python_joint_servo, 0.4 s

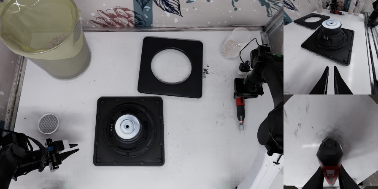R joints -12 137 112 -74 2 -8, 411 -399 15, -16 1 -99, -9 -100 0, 32. L joints 31 78 32 -59 59 107, 191 251 96, 31 -80 -52, -93 -38 2, 14. Camera 147 2 848, 31 1 -95, 0 -100 -1
right.servo_j([-0.208, 2.397, 1.948, -1.286, 0.027, -0.136])
right.gripper.move(0.032)
left.servo_j([0.544, 1.368, 0.560, -1.035, 1.028, 1.871])
left.gripper.move(0.014)

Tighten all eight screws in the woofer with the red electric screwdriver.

right.servo_j([-0.206, 2.393, 1.954, -1.299, 0.035, -0.133])
right.gripper.move(0.000)
